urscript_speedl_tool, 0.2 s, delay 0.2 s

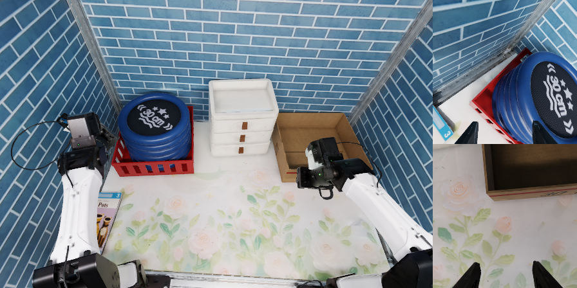R 334 705 394, 2 92 40, 100 0 -6, 49. L -355 577 464, -32 59 74, 66 -41 62, 49. Camera 885, 2 79 62, 100 -3 0

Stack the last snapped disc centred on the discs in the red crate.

speedl(in_tool([0.000, 0.000, 0.000, 0.00, 0.00, 0.00]), a=5) # right
rq_move(111) # right
speedl(in_tool([0.003, 0.001, -0.002, 0.00, 0.00, 0.00]), a=5) # left
rq_move(111) # left
